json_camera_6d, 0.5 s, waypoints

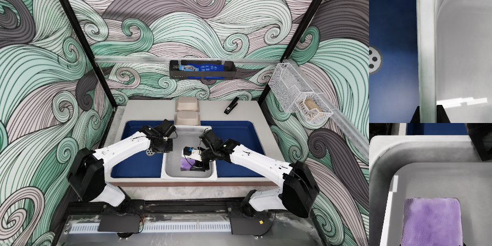R 37 205 756, -63 48 61, 2 -77 63, 53. L -99 140 816, 13 35 93, 99 -7 -11, 13. Camera 857, 2 -63 -77
{"right": {"position": [0.037, 0.205, 0.756], "rotation": [-0.776, -0.412, -0.477, 0.023, -0.774, 0.632], "gripper": 0.053}, "left": {"position": [-0.099, 0.140, 0.816], "rotation": [-0.031, -0.932, 0.360, 0.992, -0.074, -0.106], "gripper": 0.013}}

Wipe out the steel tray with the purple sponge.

{"right": {"position": [0.036, 0.242, 0.785], "rotation": [-0.779, -0.419, -0.466, 0.037, -0.774, 0.633], "gripper": 0.012}, "left": {"position": [-0.099, 0.142, 0.818], "rotation": [-0.021, -0.932, 0.363, 0.993, -0.063, -0.102], "gripper": 0.000}}
